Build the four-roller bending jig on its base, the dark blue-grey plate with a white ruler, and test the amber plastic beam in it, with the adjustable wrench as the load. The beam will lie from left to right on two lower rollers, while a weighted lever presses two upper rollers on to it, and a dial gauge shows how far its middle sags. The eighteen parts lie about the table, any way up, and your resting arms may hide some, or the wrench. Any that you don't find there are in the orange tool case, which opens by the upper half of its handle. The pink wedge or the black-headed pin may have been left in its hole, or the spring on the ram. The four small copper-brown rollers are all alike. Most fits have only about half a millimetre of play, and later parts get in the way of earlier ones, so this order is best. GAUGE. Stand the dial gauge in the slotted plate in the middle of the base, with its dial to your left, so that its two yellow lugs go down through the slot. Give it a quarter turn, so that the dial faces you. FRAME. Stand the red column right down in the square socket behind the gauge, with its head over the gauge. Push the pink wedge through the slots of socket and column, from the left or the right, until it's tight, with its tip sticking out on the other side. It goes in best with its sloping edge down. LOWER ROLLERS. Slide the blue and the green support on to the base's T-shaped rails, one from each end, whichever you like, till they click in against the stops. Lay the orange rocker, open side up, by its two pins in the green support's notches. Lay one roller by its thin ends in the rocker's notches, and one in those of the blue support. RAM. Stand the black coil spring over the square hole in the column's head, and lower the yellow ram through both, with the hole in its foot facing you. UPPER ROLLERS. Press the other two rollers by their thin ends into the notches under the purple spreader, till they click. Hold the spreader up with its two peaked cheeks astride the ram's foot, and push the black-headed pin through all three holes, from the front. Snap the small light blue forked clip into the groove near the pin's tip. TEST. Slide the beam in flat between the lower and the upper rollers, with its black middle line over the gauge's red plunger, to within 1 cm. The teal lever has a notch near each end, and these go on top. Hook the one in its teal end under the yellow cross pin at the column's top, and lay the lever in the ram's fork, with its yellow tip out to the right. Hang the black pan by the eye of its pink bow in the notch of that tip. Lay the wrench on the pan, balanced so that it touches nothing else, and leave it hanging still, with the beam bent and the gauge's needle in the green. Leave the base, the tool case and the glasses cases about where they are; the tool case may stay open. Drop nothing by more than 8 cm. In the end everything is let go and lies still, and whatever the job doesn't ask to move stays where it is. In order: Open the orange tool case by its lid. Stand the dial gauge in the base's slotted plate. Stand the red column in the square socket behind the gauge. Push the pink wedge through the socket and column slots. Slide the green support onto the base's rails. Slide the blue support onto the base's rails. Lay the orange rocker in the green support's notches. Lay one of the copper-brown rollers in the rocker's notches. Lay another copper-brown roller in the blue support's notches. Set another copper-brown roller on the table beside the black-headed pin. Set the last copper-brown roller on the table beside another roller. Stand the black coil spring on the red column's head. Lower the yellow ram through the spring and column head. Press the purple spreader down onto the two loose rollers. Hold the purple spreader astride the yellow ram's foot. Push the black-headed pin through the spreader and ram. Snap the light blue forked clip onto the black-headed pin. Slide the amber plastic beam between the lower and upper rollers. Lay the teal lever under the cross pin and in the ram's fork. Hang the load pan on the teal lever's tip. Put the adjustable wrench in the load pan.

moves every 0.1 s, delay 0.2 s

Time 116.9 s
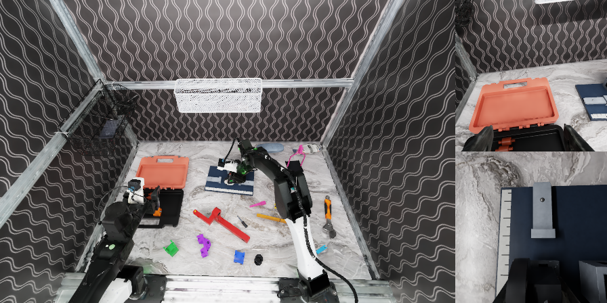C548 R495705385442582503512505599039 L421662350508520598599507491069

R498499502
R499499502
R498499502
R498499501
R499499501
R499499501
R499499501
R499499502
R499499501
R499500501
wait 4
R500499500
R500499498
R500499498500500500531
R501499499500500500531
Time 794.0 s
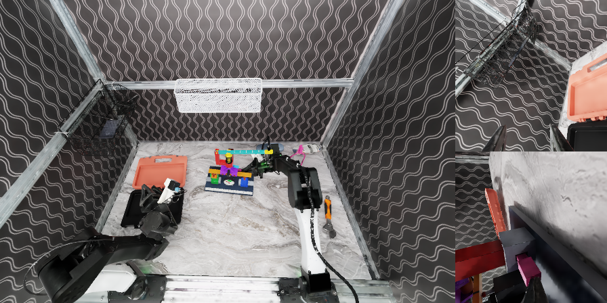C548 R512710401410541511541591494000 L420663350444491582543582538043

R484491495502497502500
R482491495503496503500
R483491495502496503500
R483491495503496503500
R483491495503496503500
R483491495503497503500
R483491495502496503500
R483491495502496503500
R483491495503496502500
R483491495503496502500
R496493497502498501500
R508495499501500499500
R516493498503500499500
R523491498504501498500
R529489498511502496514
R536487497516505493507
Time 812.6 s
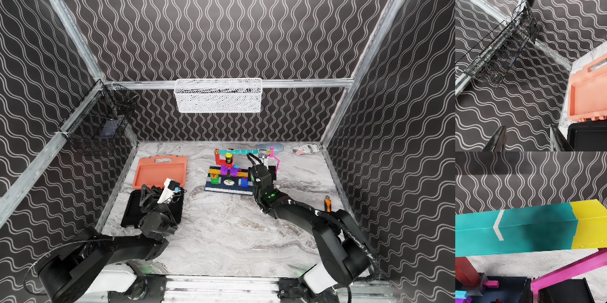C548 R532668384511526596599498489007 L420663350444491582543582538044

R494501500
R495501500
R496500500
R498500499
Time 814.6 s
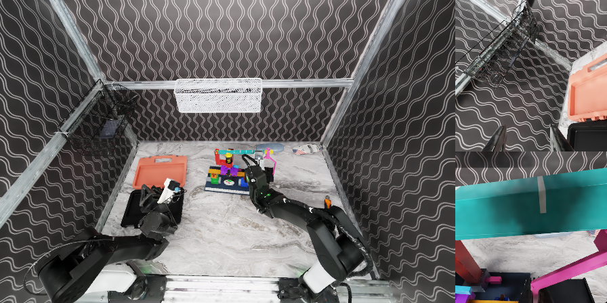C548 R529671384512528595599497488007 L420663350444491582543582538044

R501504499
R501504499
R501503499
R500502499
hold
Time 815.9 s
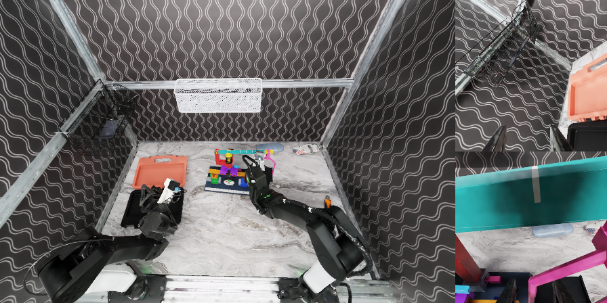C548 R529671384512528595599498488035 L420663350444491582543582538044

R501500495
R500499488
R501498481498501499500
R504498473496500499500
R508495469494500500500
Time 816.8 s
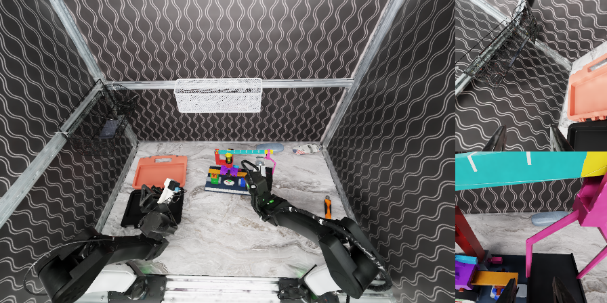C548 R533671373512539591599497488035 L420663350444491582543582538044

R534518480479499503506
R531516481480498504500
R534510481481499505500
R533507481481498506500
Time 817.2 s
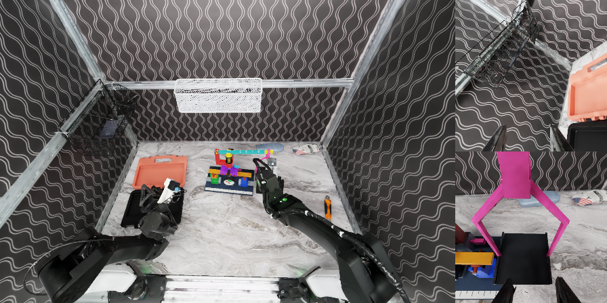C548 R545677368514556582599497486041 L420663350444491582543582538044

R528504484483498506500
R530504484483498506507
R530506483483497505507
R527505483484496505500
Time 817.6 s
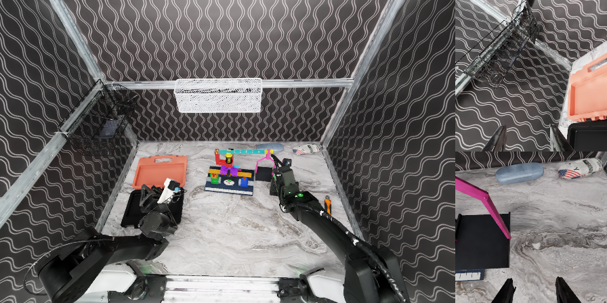C548 R557681364513570570598500482045 L420663350444491582543582538044

R530506483484496505500
R529506483483496505500
R528507484484496505500
R529511484483496504506
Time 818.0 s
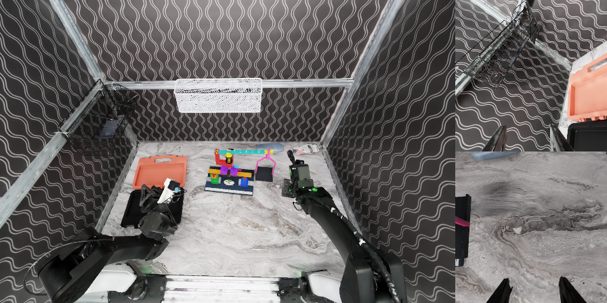C548 R568683360512580559598501479047 L420663350444491582543582538044

R529516483482496505506
R529515483482496505500
R530515484482496505500
R530514483483496505500
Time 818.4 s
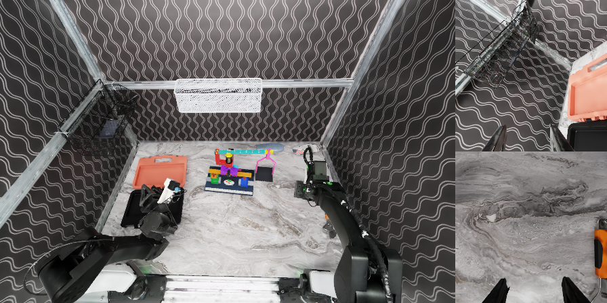C548 R580688356510589544597501476052 L420663350444491582543582538044

R530514483483497505500
R530516482483497505500
R530517483483497506500
R528516484484497506500
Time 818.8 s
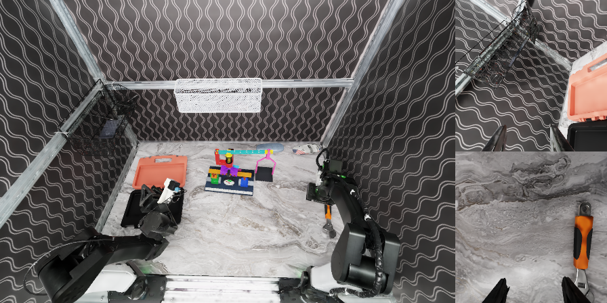C548 R592694352508596528596500473052 L420663350444491582543582538044

R526515485485498505500
R521512487487498505500
R518509488489498505500
R512506489491498504500
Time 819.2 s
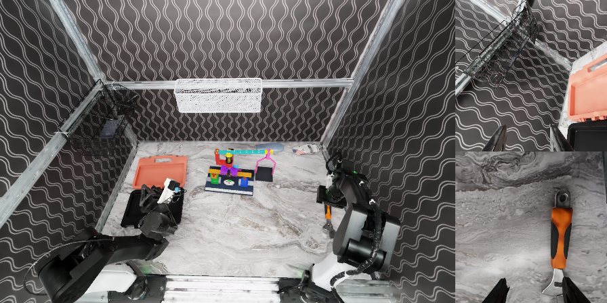C548 R602701349505599514596499471052 L420663350444491582543582538044

R510505489493498503500
R508504490493498503500
R508503491494499503500
R508503492494499503500
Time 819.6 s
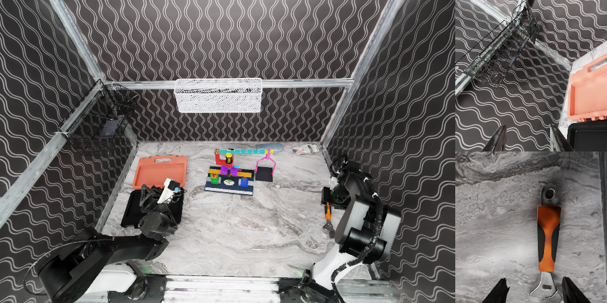C548 R607704347502600507596500471052 L420663350444491582543582538044

R507503492494499503500
R504501492495499503500
R504501493496499503500
R504501492496500503500
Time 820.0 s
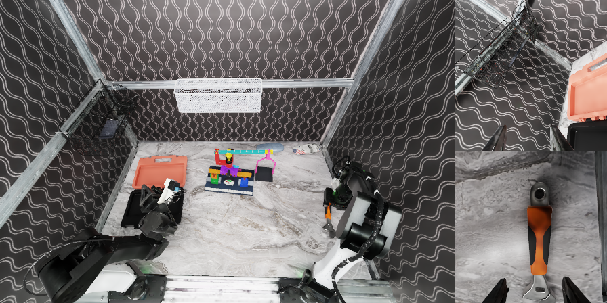C548 R609705347502600504596500470052 L420663350444491582543582538044

R504501493496500503500
R503500493496499503500
R501499493497499503500
R499498493497499502500
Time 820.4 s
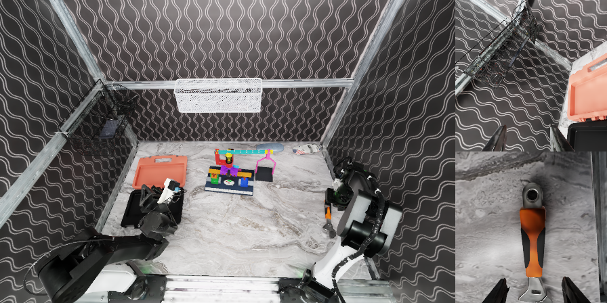C548 R611706347501600503595500470052 L420663350444491582543582538044

R499498494497499502500
R499498494497499502500
R498498494497499503500
R499498494498499503500
R499499495
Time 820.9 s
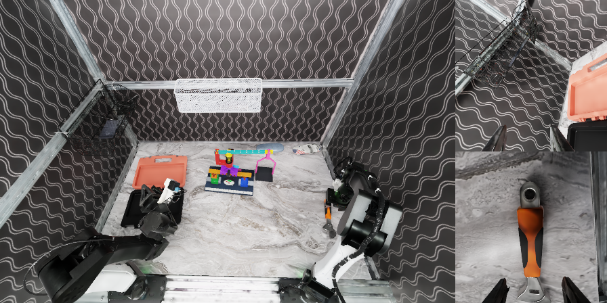C548 R611706346501600502595500470052 L420663350444491582543582538044

R499500497
hold
R498500501
R499500502
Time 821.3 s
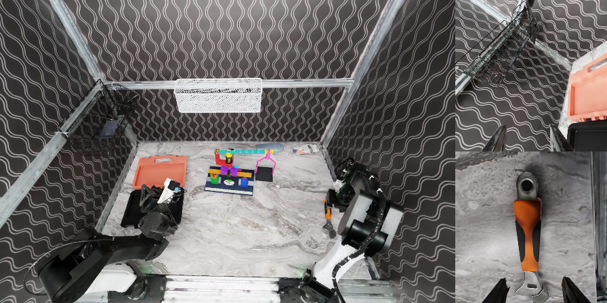C548 R611706345500600500596500470052 L420663350444491582543582538044

R499500502
hold
hold
hold
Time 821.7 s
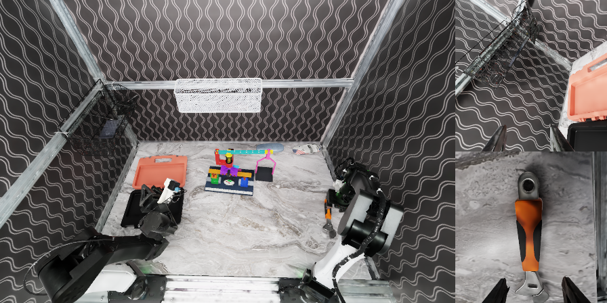C548 R611706345499600500596501471052 L420663350444491582543582538044

R499503502
R498505503502500501500
R498506503
R498508502503501501500
R498510501
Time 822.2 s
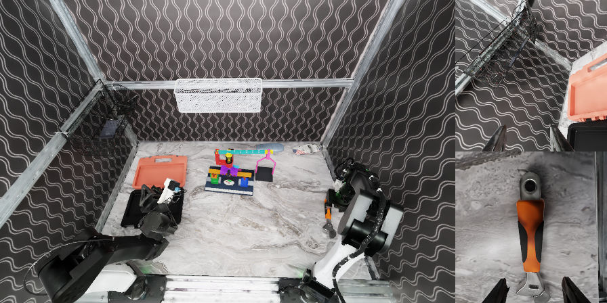C548 R611706345498600501596502471052 L420663350444491582543582538044

R497512499
R498512499
R498513499
R499513498
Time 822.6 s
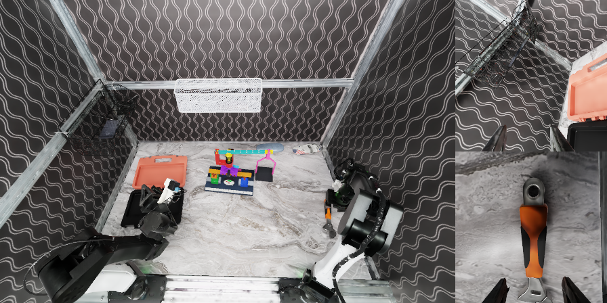C548 R610708346498600503596503471052 L420663350444491582543582538044

R499514498
R499514498
R499513498
R499514498
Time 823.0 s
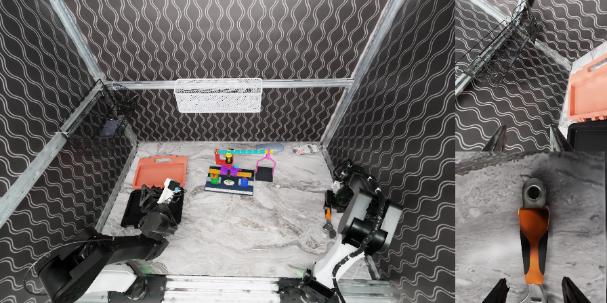C548 R610710346498600503596503471052 L420663350444491582543582538044

R499514498
R499513498
R498514498
R498514498
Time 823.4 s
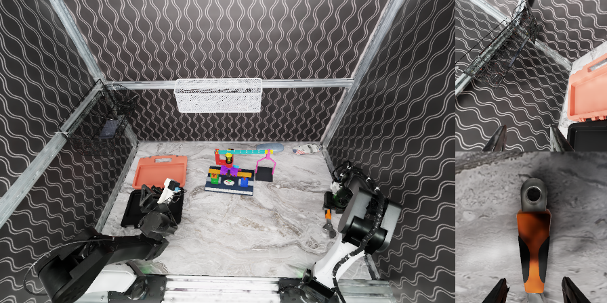C548 R610713346498600503596503471053 L420663350444491582543582538044

R498513497
R498513497
R498513497500501501500
R498511497
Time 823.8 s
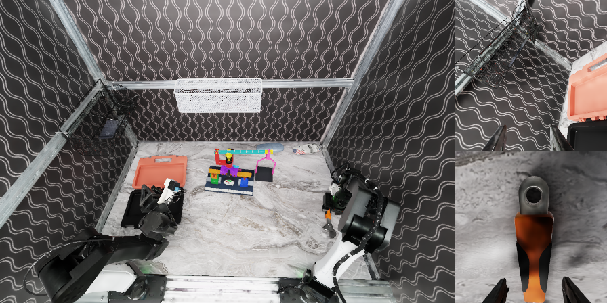C548 R610716346498600503596503471053 L420663350444491582543582538044

R498509497
R499506496
R499506496
R499504497
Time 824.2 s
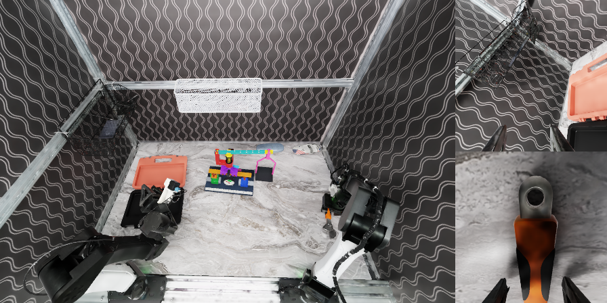C548 R610717346497600503596504471053 L420663350444491582543582538044

R500502499
hold
hold
hold
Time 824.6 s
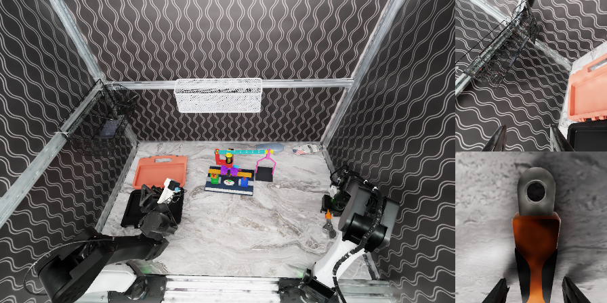C548 R610718345497600503595504470053 L420663350444491582543582538044

hold
R499500499499500500460
R499500499499500500460
R500500499499500500466
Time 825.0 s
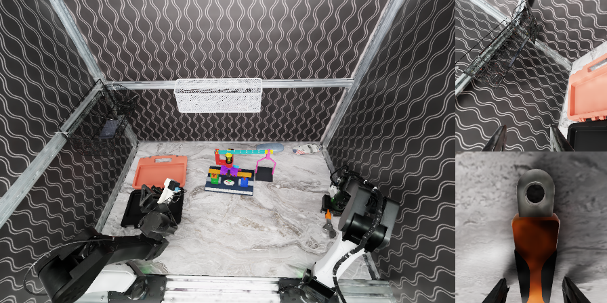C548 R610718345497600503595504470029 L420663350444491582543582538044

R499500499499500500478
R499500499499500500478
R499500499499500500478
hold
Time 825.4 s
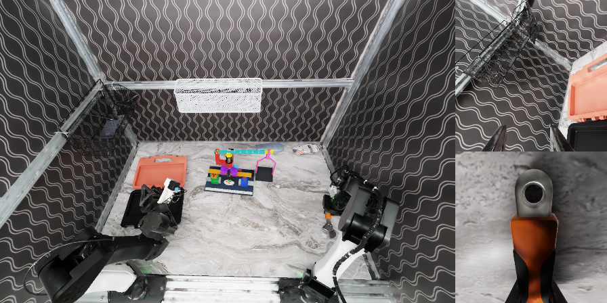C548 R610718345497600503595504470023 L420663350444491582543582538044

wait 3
R499496498
R498492496498501501490
R495484496498503500490
R492476497499504500490
R479475497500508499490
R467473498502510498490
R471475500504509497490
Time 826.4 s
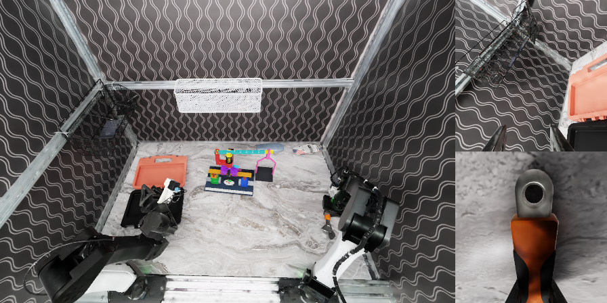C548 R606717343495600498593504464023 L420663350444491582543582538044

R468480498504510497490
R467485497504512497490
R462489495504513498490
R472488501506510497490
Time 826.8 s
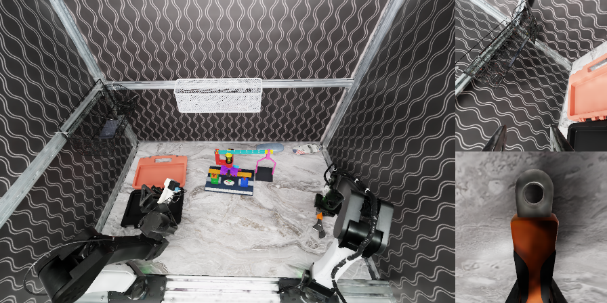C548 R596714341496600497590503457023 L420663350444491582543582538044

R474487504507510497490
R471487504507511497490
R463488501507512498490
R471489503506509498490
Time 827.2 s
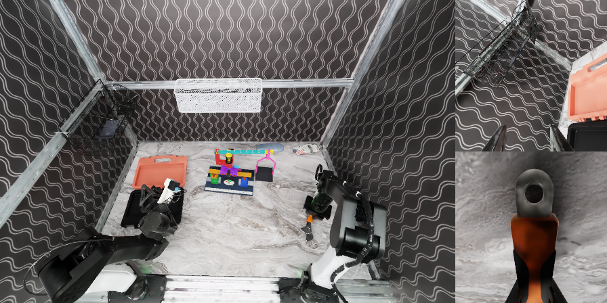C548 R585714339496600496586501450023 L420663350444491582543582538044

R472489503507510498490
R469490503506512498490
R461490499506512499490
R470489502506509499490
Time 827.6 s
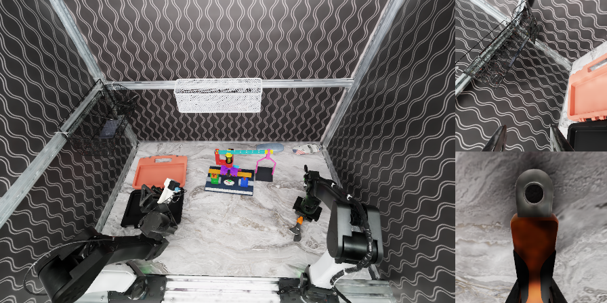C548 R572713336497600496582500443023 L420663350444491582543582538044

R471490501506511499490
R468490501506512499490
R460491499506512499490
R470490501506509500490
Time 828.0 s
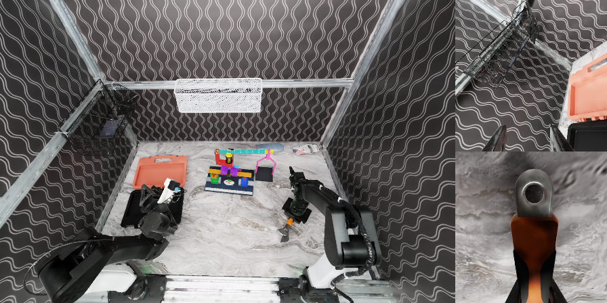C548 R561713335498600496577498436023 L420663350444491582543582538044

R471490501506511500490
R468490501506512500490
R459490499506512500490
R468490501506509501490
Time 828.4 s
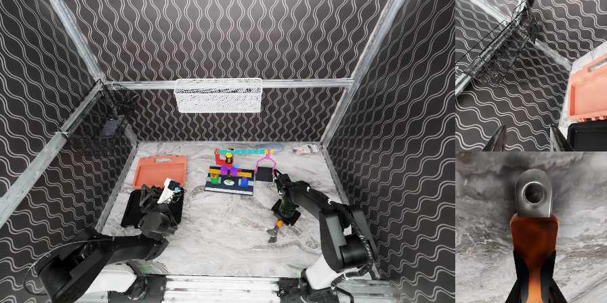C548 R552713333499600495572497431023 L420663350444491582543582538044

R469490503506510501490
R466490504506511501490
R456490503506511501490
R465491505505508501490
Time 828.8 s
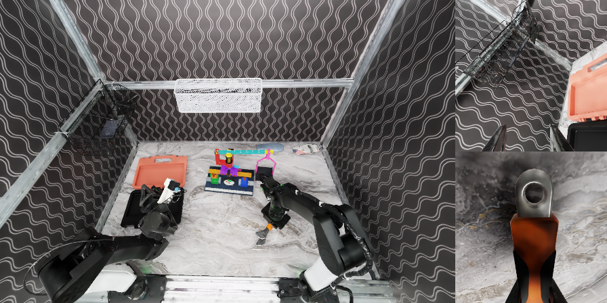C548 R541713330500600496567497426023 L420663350444491582543582538044

R466492505504510501490
R464492503504511501490
R456491501504511501490
R451491498504510501490
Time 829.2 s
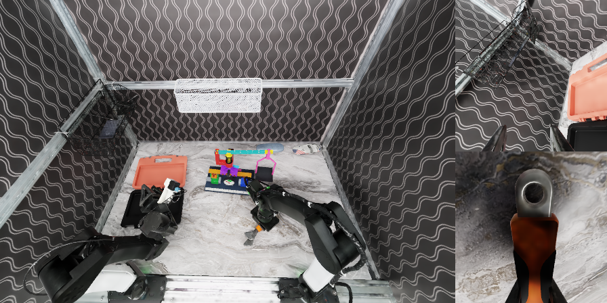C548 R530713329501600496561497421023 L420663350444491582543582538044

R453491498503511501490
R459491499503510501490
R460491499503509502490
R462490499503508502490
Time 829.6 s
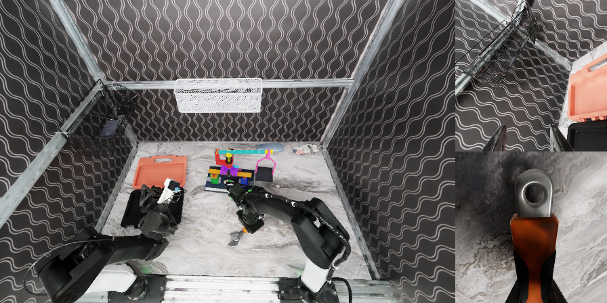C548 R515713327501600497556497417023 L420663350444491582543582538044

R471490500503507502490
R473493501503505502490
R477495502503504502490
R480496503503502502490
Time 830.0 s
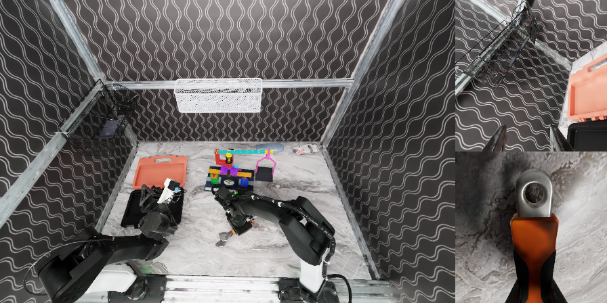C548 R505713325501600498550498413023 L420663350444491582543582538044

R484499504503501503490
R487501505503500503490
R487502506504500504490
R487501506504499504490
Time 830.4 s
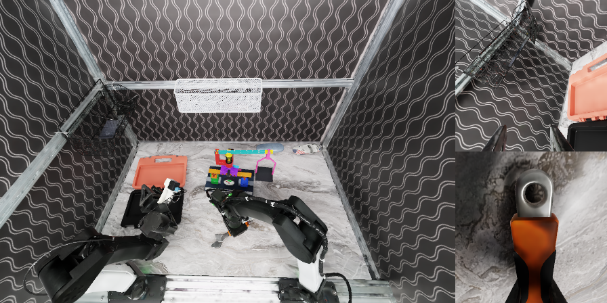C548 R503715325502600497548496412023 L420663350444491582543582538044

R489500505504499504490
R492502504503499503490
R494504503503498502490
R496504502502498502490
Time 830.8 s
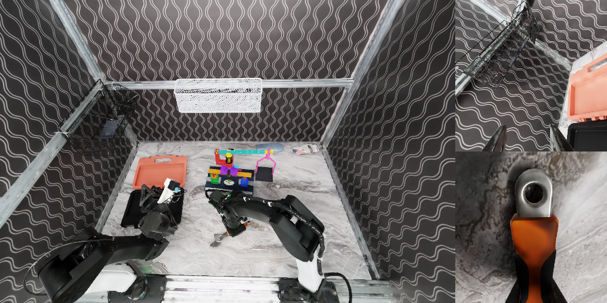C548 R501717325501600498548498412023 L420663350444491582543582538044

R497502501502498501490
R497502501
R497502501502498502490
R497502501502498502490
R496501501502498502490
R496501501
R497501501
R496501501
R497501501
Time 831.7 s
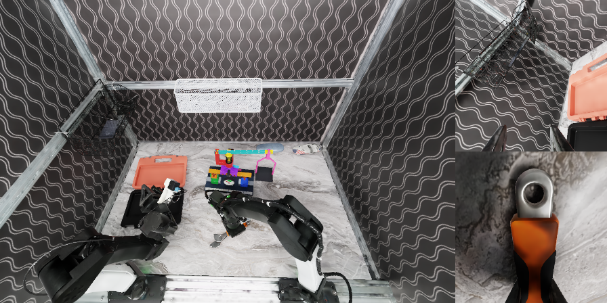C548 R501718325501600499548498412023 L420663350444491582543582538044

R497501501
R498498500501500501490
R500495499500500500490
R500495500500500500532
R500495500500500500532
R500495500500500500527
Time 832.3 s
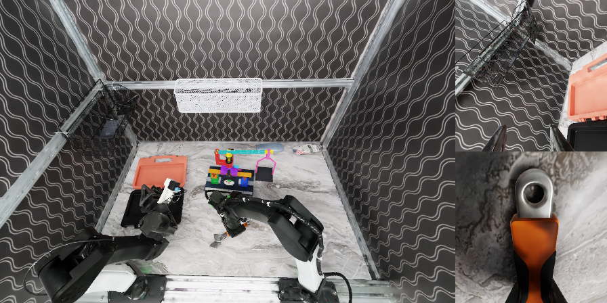C548 R501718325501600499548498412040 L420663350444491582543582538044

R500495500
R500495500
R500495500
R500495500
R501493499
R502491499500500499500
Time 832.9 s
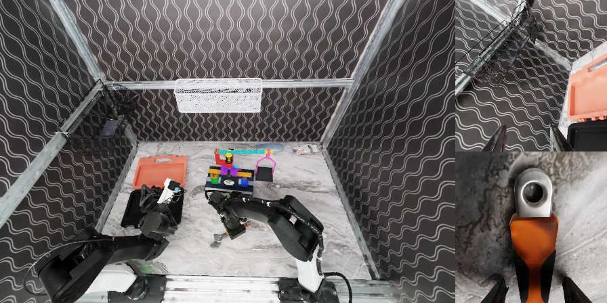C548 R501718325501600498548498412054 L420663350444491582543582538044

R501484499
R501477500500499500500
R499471501500497501500
R499466501500494502500
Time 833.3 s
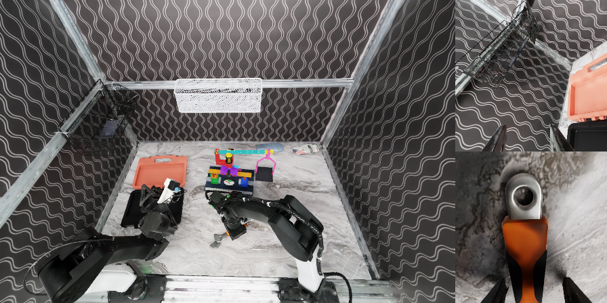C548 R502716324503600497548496412054 L420663350444491582543582538044

R500470501499487504500
R502475501497481504500
R504482501496476505500
R504487502496473506500
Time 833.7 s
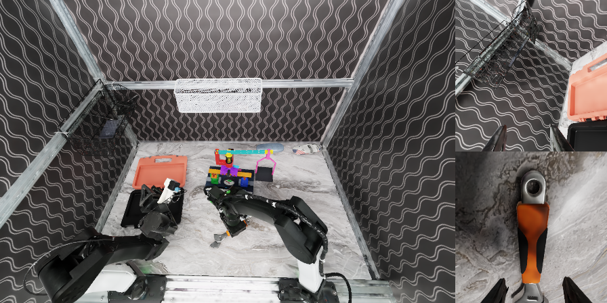C548 R501709324501600496555496417054 L420663350444491582543582538044

R504489502496471507500
R503489502496470508500
R503489503497470509500
R502489504498470510500
